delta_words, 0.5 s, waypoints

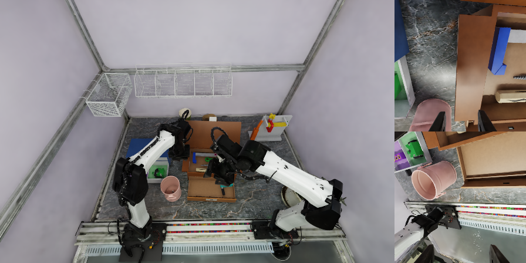R 51 637 270, -48 88 0, 85 46 -27, 55. L -85 750 424, 10 99 4, 99 -10 1, 32. Camera 888, -1 77 63, 100 1 0

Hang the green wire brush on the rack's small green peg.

R away 1 tipaway 0 close 1 L right 45 up 5 away 10 tipaway 6 cw 26 tipright 7 close 1
